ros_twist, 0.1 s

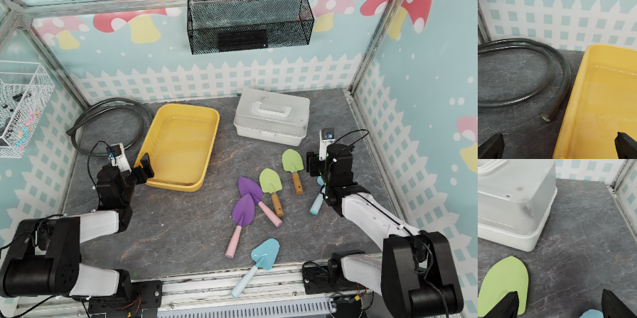R 359 -314 121, 86 -11 -50, -6 -99 12, 70. L 394 301 106, 95 4 -31, 7 -100 7, 93. Camera -82 -26 845, 52 -2 -85, -8 -100 -2

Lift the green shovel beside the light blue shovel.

right_twist: {linear: {x: -0.088, y: 0.082, z: -0.001}, angular: {x: 0.23, y: 0.99, z: 0.06}}
right_gripper: {position: 0.060}
left_twist: {linear: {x: 0.000, y: 0.000, z: 0.000}, angular: {x: 0.00, y: 0.00, z: 0.00}}
left_gripper: {position: 0.093}
